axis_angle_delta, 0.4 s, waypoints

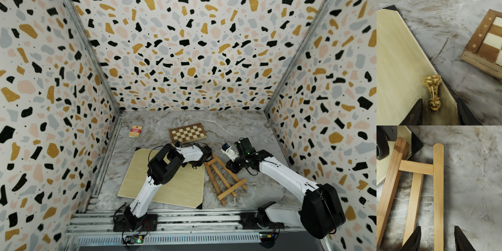R 258 -179 90, 32 25 -91, 62 -78 0, 42. L 355 112 26, 52 62 -58, 77 -64 0, 41. Camera -117 75 888, 63 -3 -77, -2 -100 2

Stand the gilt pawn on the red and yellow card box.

right position: 0.0 -0.1 0.0; rotation: 0.75 -0.56 0.34 0.4; gripper: 4.2
left position: 0.0 0.8 -0.5; rotation: 0.63 0.60 0.49 1.2; gripper: 4.0
